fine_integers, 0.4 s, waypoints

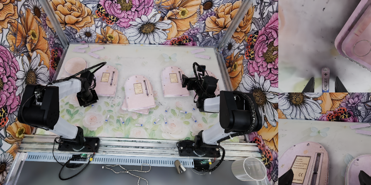R 388 -289 115, 94 19 -30, 18 -98 -5, 93. L 235 290 16, 8 5 -100, 47 -88 0, 29. Camera -167 -12 842, 51 2 -86, 4 -100 0
38822,-28854,11496,-24129,-1745,-17676,9300,23499,28984,1590,-30212,-7518,-1358,2946

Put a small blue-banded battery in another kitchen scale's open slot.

38829,-28840,11525,-24117,-1752,-17685,9300,23597,28972,916,-30235,-7382,-1281,2998
